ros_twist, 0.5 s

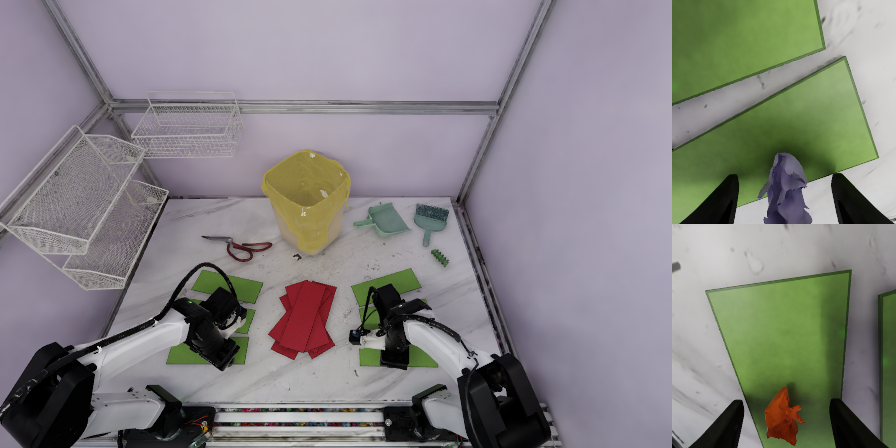R 161 -237 23, 1 0 -100, 99 -14 1, 61. L 153 218 20, -2 1 -100, -50 -87 0, 61. Camera -109 -81 905, 63 -1 -78, 0 -100 1

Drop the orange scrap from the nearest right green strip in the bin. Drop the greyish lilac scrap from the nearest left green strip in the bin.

right_twist: {linear: {x: -0.001, y: -0.001, z: -0.002}, angular: {x: 0.00, y: 0.00, z: 0.00}}
right_gripper: {position: 0.062}
left_twist: {linear: {x: 0.000, y: 0.000, z: 0.000}, angular: {x: 0.00, y: 0.00, z: 0.00}}
left_gripper: {position: 0.062}
